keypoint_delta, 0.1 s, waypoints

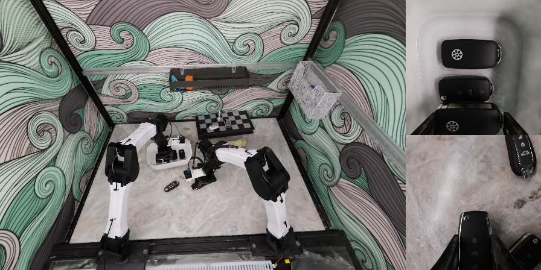R -35 797 369, -48 83 -29, -38 10 92, 33. L -201 807 556, 19 98 3, 22 -1 -98, 67. Camera 856, -1 76 65, 100 2 0

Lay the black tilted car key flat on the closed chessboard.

R535453543495515541525513527 L500508500496500521504500479
